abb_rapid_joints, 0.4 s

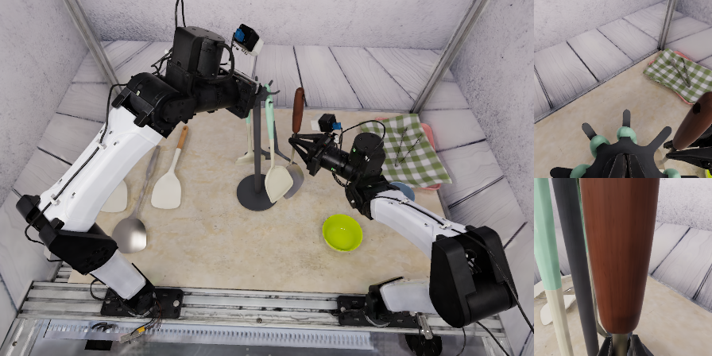R joints 20 77 41 33 -38 1, 347 -75 271, 56 83 -3, 83 -56 -3, 8. L joints -39 93 115 -50 0 0, 357 23 420, 70 -56 -45, -62 -78 0, 0. Camera -142 -11 825, 56 1 -83, 3 -100 2
T_ROB_R: MoveAbsJ [19.5,77.2,40.8,32.8,-37.8,0.5], vmax, fine, tool0;
T_ROB_R: g_MoveTo 7.9;
T_ROB_L: MoveAbsJ [-38.7,93.2,115.1,-49.9,0.0,0.0], vmax, fine, tool0;
T_ROB_L: g_MoveTo 0.0;

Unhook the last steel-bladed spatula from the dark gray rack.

T_ROB_R: MoveAbsJ [13.3,65.5,43.7,16.3,-52.4,-3.4], vmax, fine, tool0;
T_ROB_R: g_MoveTo 0.0;
T_ROB_L: MoveAbsJ [-38.5,95.4,117.7,-54.3,0.9,0.1], vmax, fine, tool0;
